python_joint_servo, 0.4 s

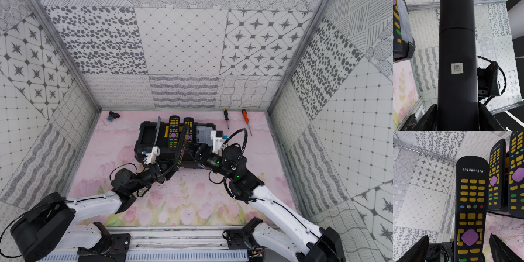R joints 34 58 41 9 -19 67, 272 -55 303, 59 79 -14, 19 -30 -94, 73. L joints -42 79 22 70 27 -87, 230 4 262, 35 -91 20, -18 15 97, 46. Camera -86 -51 896, 60 -4 -80, -3 -100 2
right.servo_j([0.594, 1.013, 0.724, 0.158, -0.326, 1.174])
right.gripper.move(0.073)
left.servo_j([-0.736, 1.372, 0.389, 1.214, 0.474, -1.515])
left.gripper.move(0.046)

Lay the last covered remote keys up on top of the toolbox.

right.servo_j([0.622, 1.032, 0.743, 0.232, -0.260, 1.213])
right.gripper.move(0.074)
left.servo_j([-0.757, 1.380, 0.426, 1.316, 0.402, -1.591])
left.gripper.move(0.030)
